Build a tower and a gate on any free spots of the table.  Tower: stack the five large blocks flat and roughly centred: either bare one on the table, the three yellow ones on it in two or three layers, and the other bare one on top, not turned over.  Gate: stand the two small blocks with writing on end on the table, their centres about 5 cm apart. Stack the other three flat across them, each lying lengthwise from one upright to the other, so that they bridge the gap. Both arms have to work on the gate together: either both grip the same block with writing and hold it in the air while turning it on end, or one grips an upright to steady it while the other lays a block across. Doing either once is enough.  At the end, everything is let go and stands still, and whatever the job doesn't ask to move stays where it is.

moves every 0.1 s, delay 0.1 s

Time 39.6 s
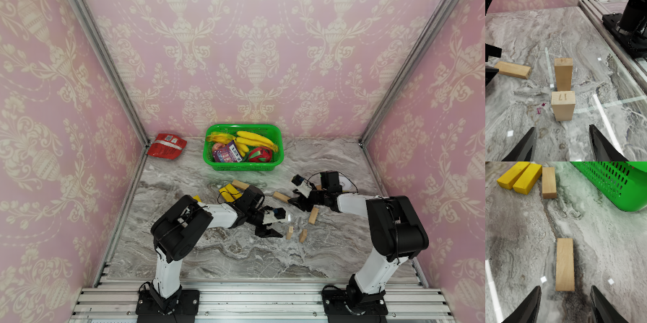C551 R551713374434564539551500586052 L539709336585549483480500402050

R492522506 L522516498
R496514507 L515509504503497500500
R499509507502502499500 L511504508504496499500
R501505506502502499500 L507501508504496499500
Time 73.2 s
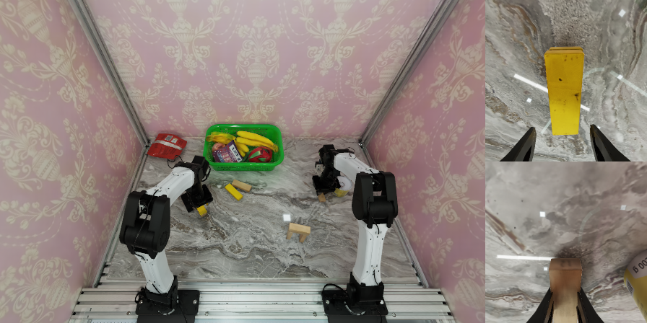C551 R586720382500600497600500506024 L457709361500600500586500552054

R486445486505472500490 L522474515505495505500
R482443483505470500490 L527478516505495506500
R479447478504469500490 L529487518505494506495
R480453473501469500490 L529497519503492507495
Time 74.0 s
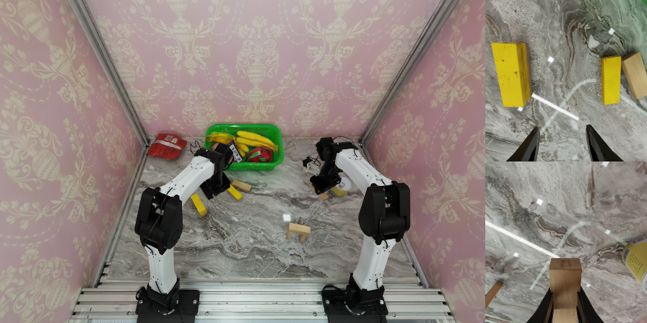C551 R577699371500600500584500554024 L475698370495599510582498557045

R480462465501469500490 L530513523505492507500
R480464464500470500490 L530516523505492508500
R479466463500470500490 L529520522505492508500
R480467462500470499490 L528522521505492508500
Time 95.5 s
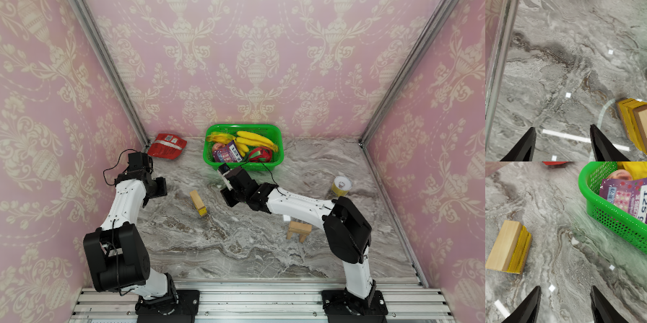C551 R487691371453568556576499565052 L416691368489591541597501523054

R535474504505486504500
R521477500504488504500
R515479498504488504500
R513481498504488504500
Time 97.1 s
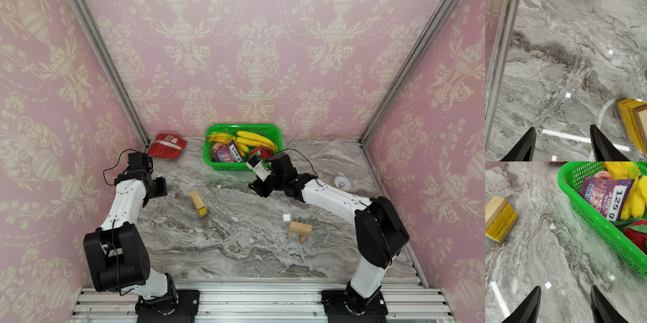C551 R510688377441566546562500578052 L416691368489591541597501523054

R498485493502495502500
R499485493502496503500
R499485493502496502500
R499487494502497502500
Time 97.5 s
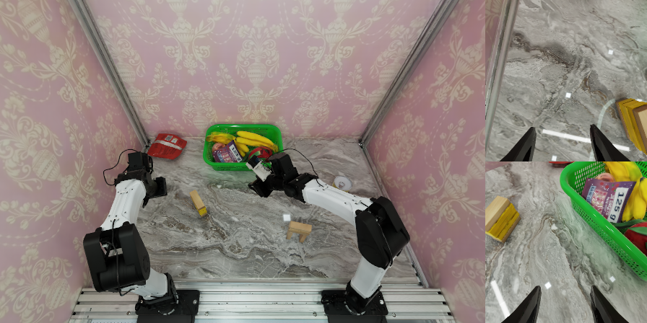C551 R510687376440566546561500579052 L416691369489591541597501523054

R499492496
R500499498
R500503499
R500504499
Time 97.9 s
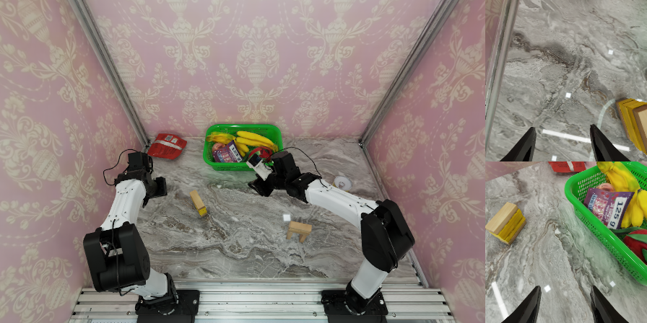C551 R510683375438564546559500581052 L416691369489591541597501523054

R501503500
R501503500
R500502501
hold
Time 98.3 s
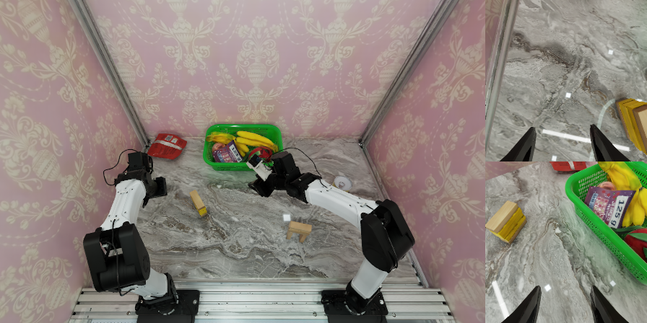C551 R510684375438564545559500581052 L416691369489591541597501523054

hold
hold
hold
hold
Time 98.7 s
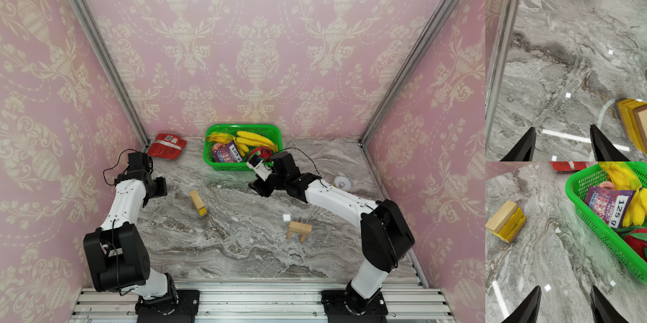C551 R510684375438564545559500581052 L416691369489591541597501523054

hold
hold
hold
hold
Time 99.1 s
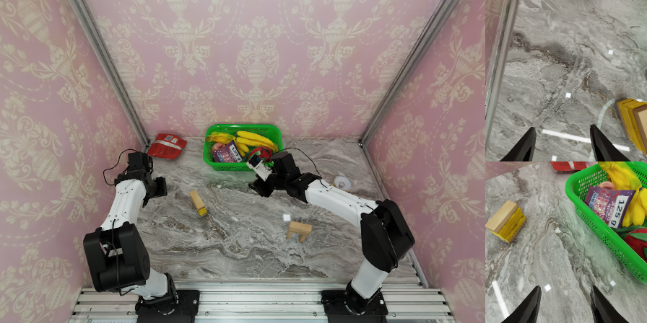C551 R510684375438564545559500581052 L416691369489591541597501523054

hold
hold
hold
hold
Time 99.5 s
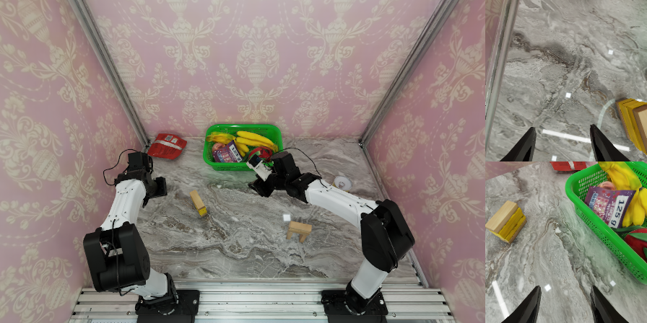C551 R510684375438564545559500581052 L416691369489591541597501523054

done
